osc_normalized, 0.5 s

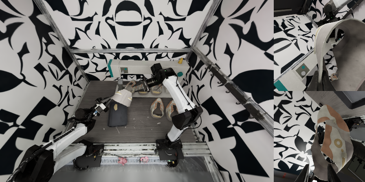R 296 -60 367, -8 92 -39, -78 -30 -55, 29. L 258 98 336, 45 -82 35, -51 -56 -65, 5. Camera -71 -41 802, 62 -5 -78, -7 -100 1

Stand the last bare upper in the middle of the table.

[0.004, 0.042, 0.031, 0.019, 0.048, 0.014, 0.34, -0.062, -0.088, 0.012, -0.001, -0.039, -0.058, 1.00]
